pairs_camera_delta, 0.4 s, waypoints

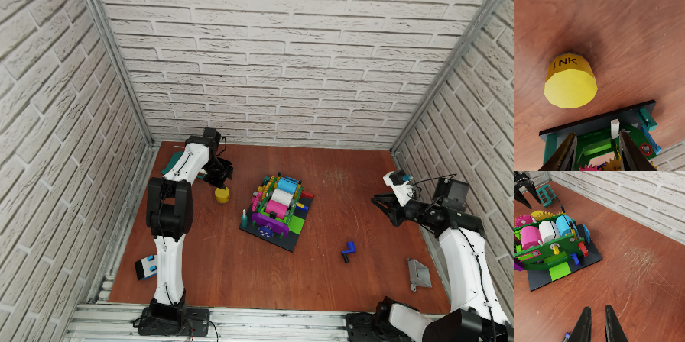R 361 86 777, -54 -19 82, 78 -48 40, 15. L -115 43 978, 31 50 81, 48 -82 32, 41. Camera 905, 4 -61 -79

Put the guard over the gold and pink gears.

R: position x=+0 y=+0 z=+0 rotation rx=+0.1 ry=+0.0 rz=+0.0 grip=-1 | L: position x=-61 y=-40 z=+36 rotation rx=+9.4 ry=-17.6 rz=+3.9 grip=+1
